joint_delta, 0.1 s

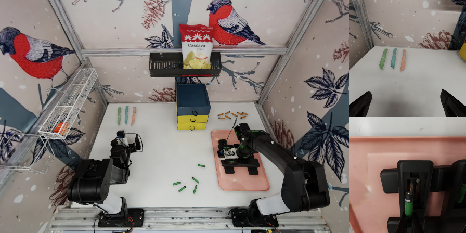R joints 9 84 56 -58 0 -80, 248 -265 75, 4 3 -100, 100 -3 4, 9. L joints 2 89 13 67 -2 -2, 371 318 120, 98 6 -18, 7 -100 2, 95. Camera -116 53 880, 64 1 -77, 0 -100 -1

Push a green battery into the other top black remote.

R500519491523498496491
